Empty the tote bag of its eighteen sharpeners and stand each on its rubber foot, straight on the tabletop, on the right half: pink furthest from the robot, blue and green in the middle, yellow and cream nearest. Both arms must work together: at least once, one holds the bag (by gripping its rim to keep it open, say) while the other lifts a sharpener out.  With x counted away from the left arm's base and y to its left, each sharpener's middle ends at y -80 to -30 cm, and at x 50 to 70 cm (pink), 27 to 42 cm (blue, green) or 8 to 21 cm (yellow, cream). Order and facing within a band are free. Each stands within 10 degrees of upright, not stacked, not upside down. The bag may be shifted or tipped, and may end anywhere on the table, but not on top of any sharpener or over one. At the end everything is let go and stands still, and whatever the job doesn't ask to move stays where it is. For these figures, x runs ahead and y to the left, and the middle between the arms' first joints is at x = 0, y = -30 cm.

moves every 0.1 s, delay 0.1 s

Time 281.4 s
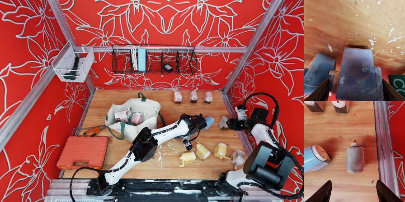C549 R621688368498578563600502500069 L535703361486587547407505462077

L500501498502499500515
L499502496501499500515
L498502495501499501514
L498503494
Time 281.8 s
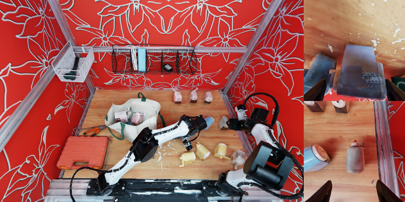C549 R621688368498578563600502500069 L536704362486586550407507463090

L497503493
L498504492
L498499490
L500492490499500500500
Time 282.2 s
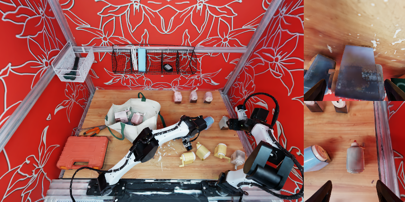C549 R621688368498578563600502500069 L536704361485585550408506462091

L500480489499500498500
L501469489
L502456487501499496500
L504445486501500495500
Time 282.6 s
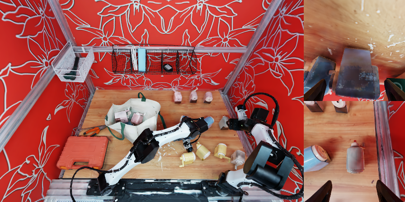C549 R621688368498578563600502500069 L536703359485585550408506462091

L502449485501500496500
L498453486501500497500
L494469490
L492480494
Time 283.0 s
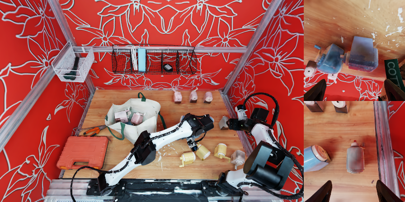C549 R621688368498578563600502500069 L539690355490585552408511463091

L493485497
L495485499
L497484500
L498484500
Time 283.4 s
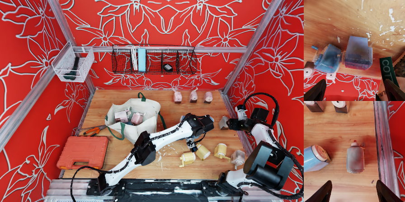C549 R621688368498578563600502500069 L538690354487585551408508463091

L498485500501499497500
L499487500
L499493500
hold
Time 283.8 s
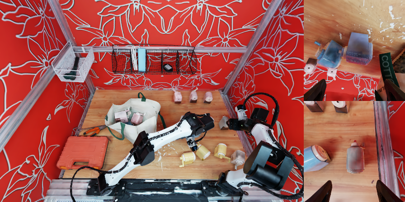C549 R621688368498578563600502500069 L538686354489585551408511462091

L500504500
L500504500
L500504500
L500504500
L500504500
L500504500
L500504500
L500504500
L500504500
L500503500
L501502500
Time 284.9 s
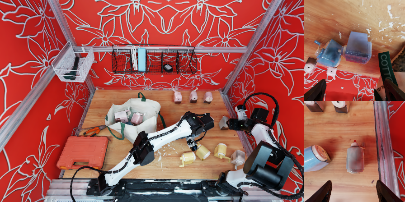C549 R621688368498578563600502500069 L537686354489585551408511462091

hold
hold
hold
L501499498499496496500
L500498496498492493500
